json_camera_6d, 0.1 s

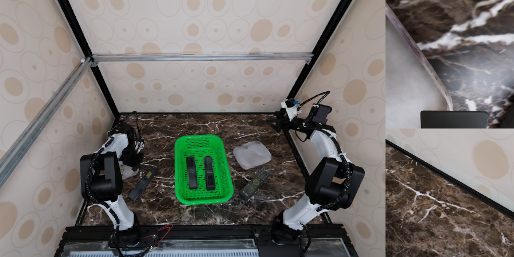R 391 -54 846, -63 -31 71, 74 -51 44, 75. L -295 191 900, -1 65 76, 97 18 -14, 27. Camera 881, 1 -65 -76
{"right": {"position": [0.391, -0.054, 0.846], "rotation": [-0.226, -0.801, -0.554, 0.741, -0.510, 0.436], "gripper": 0.075}, "left": {"position": [-0.295, 0.191, 0.900], "rotation": [0.224, -0.743, 0.631, 0.974, 0.177, -0.139], "gripper": 0.027}}

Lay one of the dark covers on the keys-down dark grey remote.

{"right": {"position": [0.391, -0.054, 0.846], "rotation": [-0.225, -0.803, -0.552, 0.742, -0.509, 0.437], "gripper": 0.075}, "left": {"position": [-0.263, 0.189, 0.881], "rotation": [0.373, -0.763, 0.527, 0.928, 0.302, -0.219], "gripper": 0.022}}
